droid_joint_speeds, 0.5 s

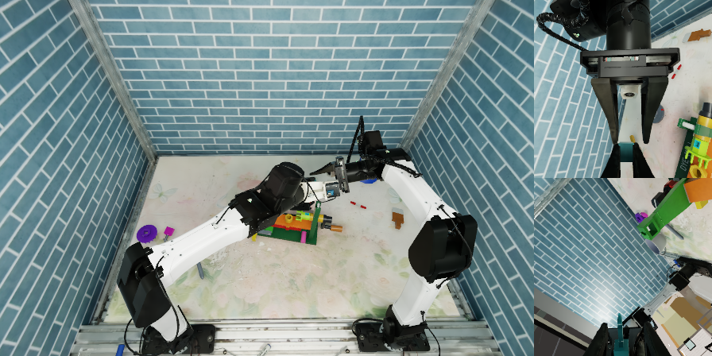R joints 9 105 97 -57 -72 67, 365 -88 300, -2 96 -27, -65 -22 -72, 32. L joints -51 92 85 -16 -9 51, 332 -72 329, 68 -62 -39, -63 -22 -75, 12. Camera -126 62 903, 64 -1 -77, -1 -100 1

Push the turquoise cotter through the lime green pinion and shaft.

[-0.09, 0.10, 0.21, -0.43, -0.02, -0.32, 0.67, 0.00, 0.00, 0.00, 0.00, 0.00, 0.00, 1.00]
